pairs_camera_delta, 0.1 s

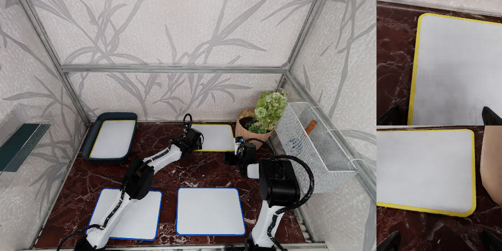R 241 154 1033, -20 -18 96, 98 -3 20, 88. L 14 97 1084, 11 -9 99, 99 -10 -12, 84. Camera 888, 2 -69 -73

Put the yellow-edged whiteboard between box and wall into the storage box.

R: position x=+0 y=-8 z=+11 rotation rx=+3.4 ry=-1.8 rz=-0.9 grip=+1 | L: position x=+0 y=-3 z=-2 rotation rx=+0.3 ry=+0.1 rz=-0.2 grip=+1
